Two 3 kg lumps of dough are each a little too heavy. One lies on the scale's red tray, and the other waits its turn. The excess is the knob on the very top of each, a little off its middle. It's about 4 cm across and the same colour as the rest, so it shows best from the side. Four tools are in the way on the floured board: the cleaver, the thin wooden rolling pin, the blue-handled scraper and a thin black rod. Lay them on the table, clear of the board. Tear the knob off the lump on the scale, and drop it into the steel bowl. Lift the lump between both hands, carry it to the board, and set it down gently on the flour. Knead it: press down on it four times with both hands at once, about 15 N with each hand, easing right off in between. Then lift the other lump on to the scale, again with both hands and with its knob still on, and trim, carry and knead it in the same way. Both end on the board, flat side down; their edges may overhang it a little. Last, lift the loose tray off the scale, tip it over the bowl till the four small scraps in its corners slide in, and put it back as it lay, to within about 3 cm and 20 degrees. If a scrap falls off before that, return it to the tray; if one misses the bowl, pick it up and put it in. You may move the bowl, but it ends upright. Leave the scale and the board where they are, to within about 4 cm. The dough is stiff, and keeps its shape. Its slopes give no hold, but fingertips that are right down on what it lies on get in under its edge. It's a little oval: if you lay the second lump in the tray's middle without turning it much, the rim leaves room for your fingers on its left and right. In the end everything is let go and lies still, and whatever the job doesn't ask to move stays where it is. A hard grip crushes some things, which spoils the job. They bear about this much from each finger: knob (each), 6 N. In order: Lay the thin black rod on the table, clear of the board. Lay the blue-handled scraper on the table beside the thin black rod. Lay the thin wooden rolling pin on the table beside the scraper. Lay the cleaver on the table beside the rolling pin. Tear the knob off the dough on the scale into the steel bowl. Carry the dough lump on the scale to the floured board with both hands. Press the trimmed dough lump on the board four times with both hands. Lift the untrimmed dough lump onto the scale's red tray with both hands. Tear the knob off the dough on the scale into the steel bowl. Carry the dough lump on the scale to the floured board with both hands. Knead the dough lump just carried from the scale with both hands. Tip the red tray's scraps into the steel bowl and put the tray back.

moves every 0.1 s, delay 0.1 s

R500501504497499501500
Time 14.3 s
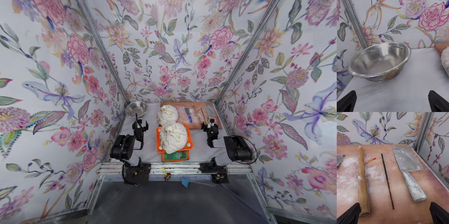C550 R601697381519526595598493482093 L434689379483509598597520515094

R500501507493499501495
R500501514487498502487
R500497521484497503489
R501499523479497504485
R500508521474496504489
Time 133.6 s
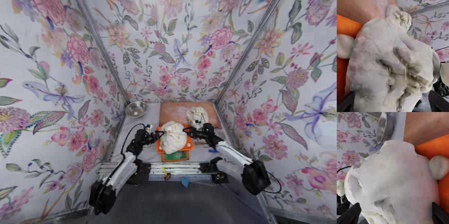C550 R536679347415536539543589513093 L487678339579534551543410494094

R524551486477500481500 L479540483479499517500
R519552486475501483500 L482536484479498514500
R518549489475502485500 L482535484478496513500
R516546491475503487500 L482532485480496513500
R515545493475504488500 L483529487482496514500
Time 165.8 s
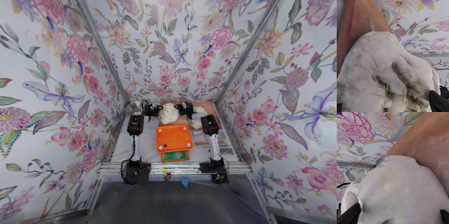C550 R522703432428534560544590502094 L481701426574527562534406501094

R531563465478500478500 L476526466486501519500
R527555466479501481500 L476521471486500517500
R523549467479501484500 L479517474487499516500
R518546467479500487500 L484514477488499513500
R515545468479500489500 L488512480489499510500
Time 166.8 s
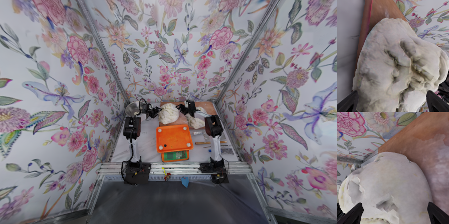C550 R528698428434547558560580503083 L476701417568549555554416508085

R499532479475507496479 L508477492495498508478
R494537478473507496468 L510488491492497511467
R489541477472507496478 L512507488487497512478
R487538480474508497467 L509515489484495513467
R487537484475508498478 L506515492485494514478
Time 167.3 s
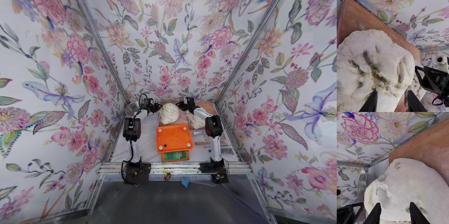C550 R524687431434546560557582499033 L482683421566548558558419502034

R486536488476508498472 L505513496486493515472
R485536492477509498483 L506515497486493516483
R480540494476510499500 L512521499484492518495
R475547494473510499500 L516530501482492520500
R479554494472509499500 L511540500481492519500
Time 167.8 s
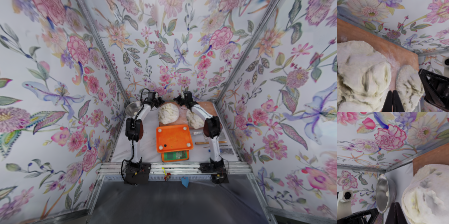C550 R513666434433536564547588500000 L491667426559551563565424500000

R485558494474509498500 L503547497481492518500
R497571493474508495500 L490555492481492515500
R504581494474507492500 L483556491482493513500
R506587495474505491500 L480556491483494511500
R505587494475504490500 L483553491484495510500
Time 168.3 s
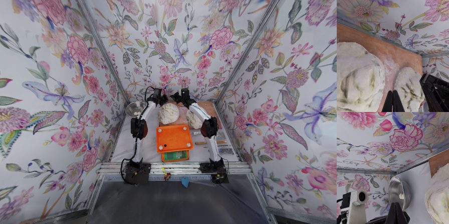C550 R507657434432532566540592497000 L499664428553557563571430503000

R505585494476504490500 L484550492485495509500
R505584494476503490500 L484550492485495509500
R504579493478503491500 L486546492486496508500
R504563491482502492500 L489537492488497506500
R504539490488501494500 L491524493492498504500
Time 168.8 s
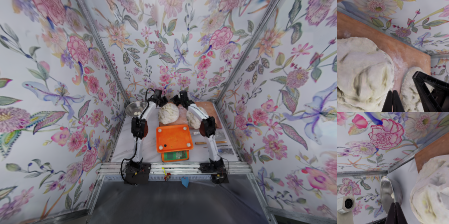C550 R508672434436544563544588484000 L497673427548565559575435511000

R502513493494500497500 L494510495496499502500
R500499496 L497500498
R500496498 L500495500
R499493499 L501494500
R499492500 L502494500
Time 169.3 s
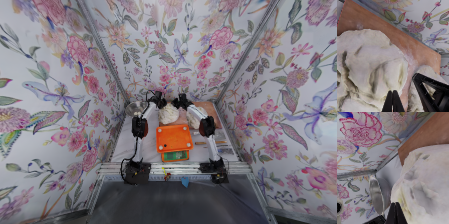C550 R509681432439552559548584475000 L495679425545570556577438516000

R499492500 L502494500
R499492500 L502494500
R499492500 L501494500
R499492500 L501494500
R500492500 L501494501
R500493501 L501494501
R500493501 L501494501
R500493501 L501495501
R500493501 L501495501
R500495501 L501495500
R501495500 L501495500
R501497500 L501496500
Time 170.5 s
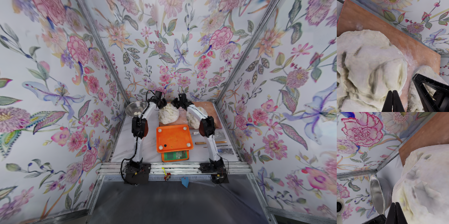C550 R508680432439552559548584476000 L495678425545570556577438516000

R500497500 L501496500
R500501501 L500500500
R500505502 L500504500
R500513502 L500512500
R500522501 L500520499
R501529500 L500523499
R502530498497500498500 L500521499498500500500
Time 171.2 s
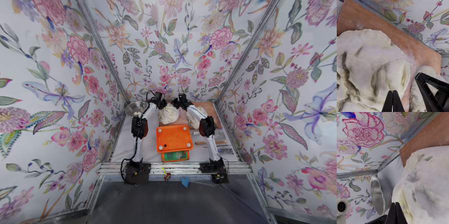C550 R508682433438551560547585477000 L495682425545570556577438516000

R510574483483501491500 L494551484487499505500
R518621467469501483500 L488588468474498510500
R525648450460501478500 L482611453464498514500
R534675434450502473500 L476633438455497518500
R534673434451502473500 L476631438455497518500
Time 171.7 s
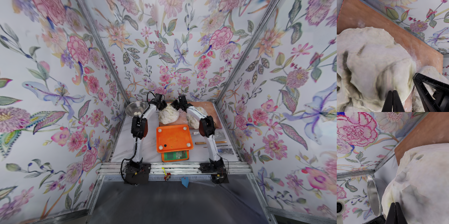C550 R508686432438552560548585476000 L495684425545569557576437515000

R534671434451502473500 L476629439456497518500
R533667435452502473500 L475629439456497518500
R533667435452502473500 L474629439455497518500
R534667435452502473500 L474628439455497518500
R533667435452502473500 L474628439455497518500
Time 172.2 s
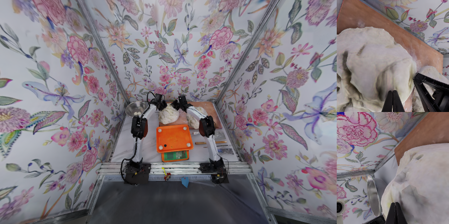C550 R508686432438551560547585476000 L495685425545569557576437515000

R534667435452502473500 L475628439455497518500
R533667435451502473500 L475628439455497518500
R523622460466502482500 L480600459466497513500
R512577485481502491500 L486572479476497509500
R507536496491501496500 L491536491486498505500
R501493507502500502500 L497501503496499501500
R501486506 L497494502496499501500
R502479506 L497488503497499500500
R503488504 L497497502496499501500
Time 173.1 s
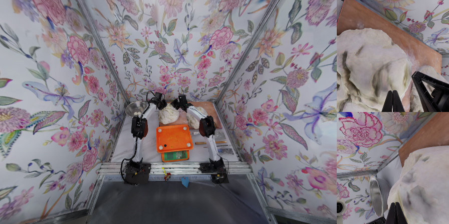C550 R508681433437548561546586479000 L495680426545568557576437515000

R504504501496501498500 L496511500494499502500
R504524499493501497500 L495528498492499502500
R505535499493501497500 L495537499492499502500
R505540500494501498500 L496544500493499502500
R505546500494501498500 L496549500493499502500
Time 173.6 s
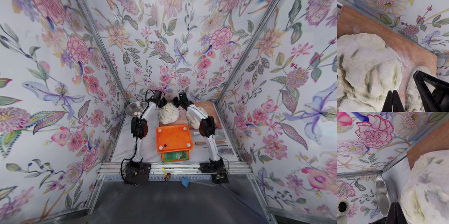C550 R507676434437546562545587481000 L495676426545568558576437514000

R511586487483501492500 L491577487484498506500
R516621476472502486500 L486601475474497509500
R525647459463502481500 L480617460466497513500
R533675442453503475500 L475636445457496517500
R533671443453503475500 L475635445458496517500
